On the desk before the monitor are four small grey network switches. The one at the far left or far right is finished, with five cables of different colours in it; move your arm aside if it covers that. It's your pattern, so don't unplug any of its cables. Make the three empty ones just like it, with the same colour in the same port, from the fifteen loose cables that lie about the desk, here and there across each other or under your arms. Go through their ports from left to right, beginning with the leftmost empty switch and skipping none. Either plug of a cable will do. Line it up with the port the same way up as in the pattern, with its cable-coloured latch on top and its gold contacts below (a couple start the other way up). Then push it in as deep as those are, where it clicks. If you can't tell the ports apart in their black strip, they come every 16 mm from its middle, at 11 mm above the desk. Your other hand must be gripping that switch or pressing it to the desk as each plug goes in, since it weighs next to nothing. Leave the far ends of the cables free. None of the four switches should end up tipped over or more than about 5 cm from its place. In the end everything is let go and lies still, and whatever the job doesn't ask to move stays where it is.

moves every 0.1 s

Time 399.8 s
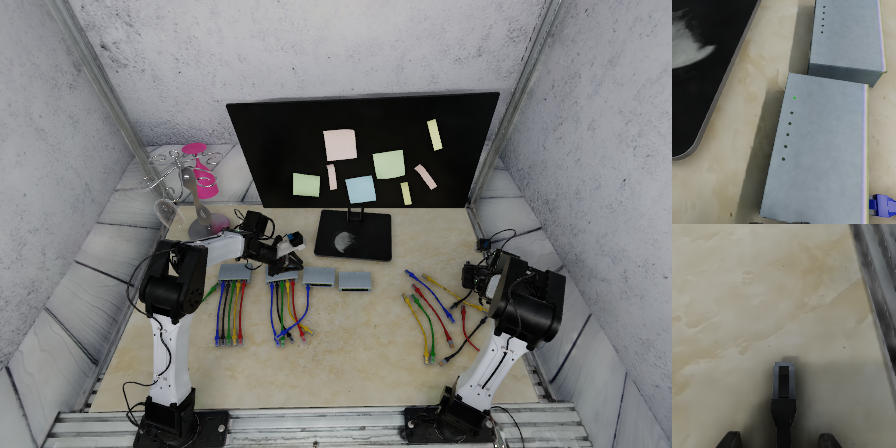C548 R606718397507568573600499491034 L472705395577563513516501401012

R501506500
R501504500
R500502499
R500502499
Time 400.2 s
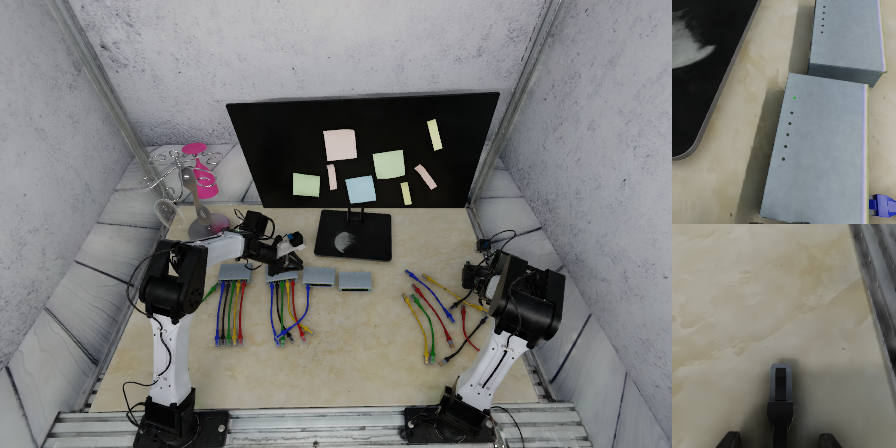C548 R606718398507567573600499491034 L472705395577563513516501401012

R499502499
R499502499
R499502499
R499502499
R499502499
R499502499
R500502499
R500502499
R499502499499499501466
R499502498499500501466
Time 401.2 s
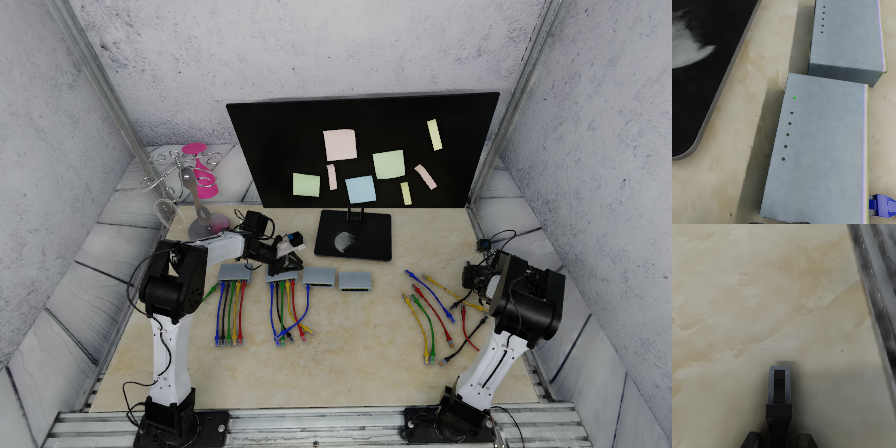C548 R607718398508567574600499491010 L472705395577563513516501401012

R499502498499500501485
R499502498499500501495
R499502498499499501495
R499502498499500501495
R495486494
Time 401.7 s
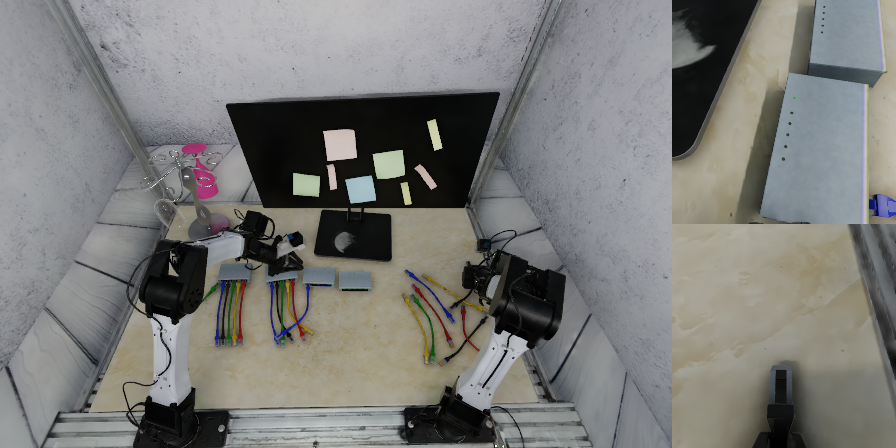C548 R607718398507567574600499491006 L472705395577563513516501401012

R492470490
R483449484
R479431482
R470427479
